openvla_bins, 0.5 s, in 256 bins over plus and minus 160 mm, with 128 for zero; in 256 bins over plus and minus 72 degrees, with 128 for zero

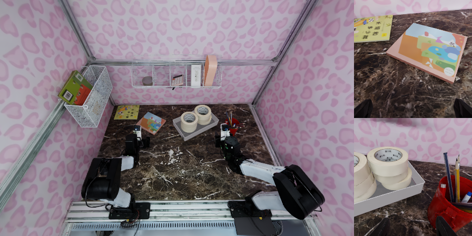R 259 86 878, -3 -57 82, 99 -11 -4, 52. L -232 116 942, 0 -40 92, 100 5 2, 92. Camera 879, -1 -63 -78

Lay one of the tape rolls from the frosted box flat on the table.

51 83 142 95 118 107 143 128 128 128 128 128 128 255
